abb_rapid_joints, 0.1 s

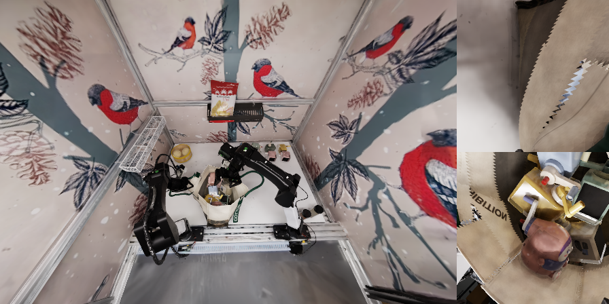R joints 55 119 134 -91 -29 49, 183 83 262, -28 45 -85, 8 -87 -48, 87. L joints 21 70 58 -73 37 18, 221 281 174, 26 -53 -81, -5 -84 54, 10. Camera -120 59 884, 65 -1 -76, -2 -100 0
T_ROB_R: MoveAbsJ [54.9,119.1,133.7,-90.8,-28.5,48.9], vmax, fine, tool0;
T_ROB_R: g_MoveTo 87.3;
T_ROB_L: MoveAbsJ [20.6,70.3,57.9,-73.0,36.7,18.1], vmax, fine, tool0;
T_ROB_L: g_MoveTo 10.5;

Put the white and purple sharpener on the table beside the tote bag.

T_ROB_R: MoveAbsJ [56.9,117.9,136.4,-90.3,-32.0,49.3], vmax, fine, tool0;
T_ROB_R: g_MoveTo 88.5;
T_ROB_L: g_MoveTo 5.0;
